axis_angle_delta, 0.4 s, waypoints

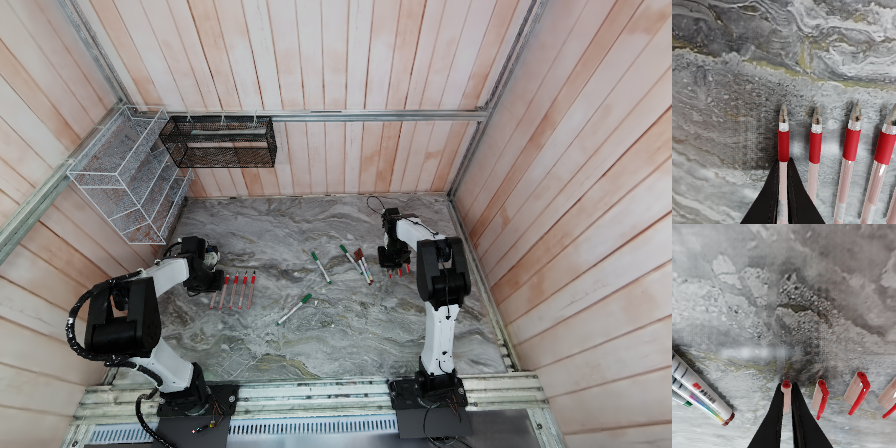R 382 -260 13, -2 0 -100, -2 -100 0, 10. L 328 336 14, 24 0 -97, -1 -100 0, 9. Camera -122 -56 889, 63 -2 -78, -3 -100 0

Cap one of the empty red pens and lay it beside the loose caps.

right position: 0.0 0.0 1.4; rotation: -0.10 -0.99 -0.05 0.3; gripper: 0.0
left position: -0.2 -0.1 1.3; rotation: 0.07 -0.99 -0.09 2.0; gripper: 0.0
